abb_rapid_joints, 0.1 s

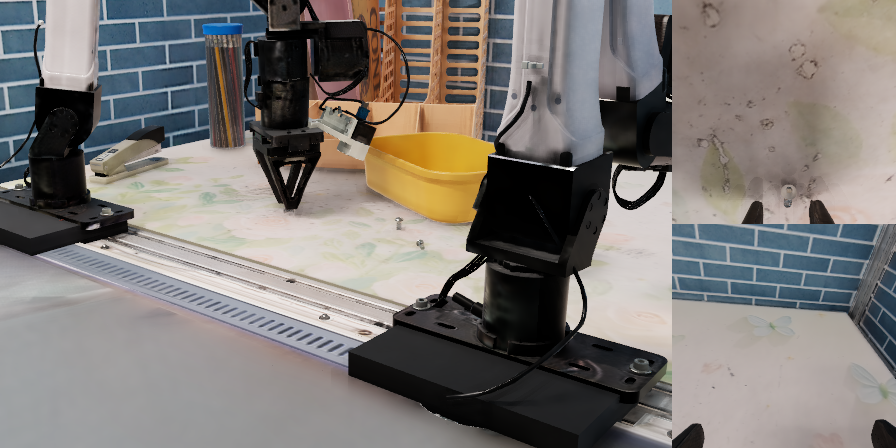R joints -2 88 13 65 4 -8, 367 -331 123, 98 -11 -19, -8 -99 15, 94. L joints -43 97 54 -46 0 -14, 200 118 23, 1 0 -100, -50 -87 0, 23. Camera -539 -562 296, 74 60 -30, 63 -78 0
T_ROB_R: MoveAbsJ [-1.9,88.2,12.6,65.1,4.1,-7.7], vmax, fine, tool0;
T_ROB_R: g_MoveTo 93.6;
T_ROB_L: MoveAbsJ [-43.0,97.2,53.6,-45.8,-0.4,-13.8], vmax, fine, tool0;
T_ROB_L: g_MoveTo 23.2;

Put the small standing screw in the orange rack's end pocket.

T_ROB_L: MoveAbsJ [-43.1,99.0,53.3,-44.2,-0.4,-13.8], vmax, fine, tool0;
T_ROB_L: g_MoveTo 24.5;
